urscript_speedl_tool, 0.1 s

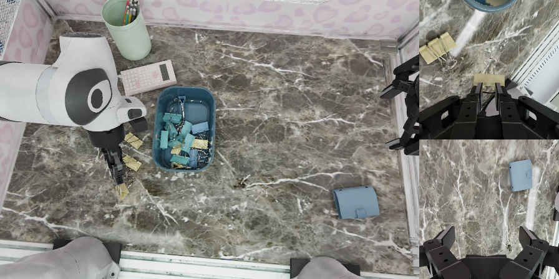R 316 442 163, -1 100 1, -6 1 -100, 85. L -226 654 97, -2 78 -63, 54 -52 -66, 17. Camera 754, 0 96 28, 100 0 0

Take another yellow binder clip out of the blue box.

speedl(in_tool([0.000, 0.000, 0.000, 0.00, 0.00, 0.00]), a=5) # right
rq_move(0) # right
speedl(in_tool([0.015, -0.017, 0.028, -0.02, 0.02, -0.04]), a=5) # left
rq_move(255) # left
